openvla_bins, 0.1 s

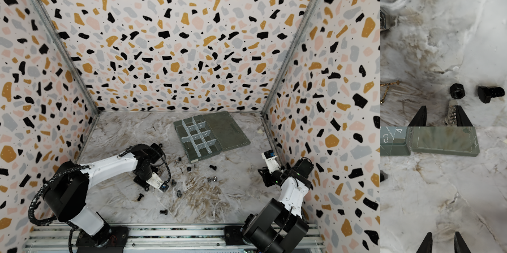R 338 205 829, -25 -7 97, 94 -26 23, 25. L -193 268 850, 1 63 77, -52 66 -54, 32. Camera 883, 1 -65 -76

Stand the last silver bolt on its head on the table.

128 128 128 128 128 128 67 125 128 128 132 122 135 88
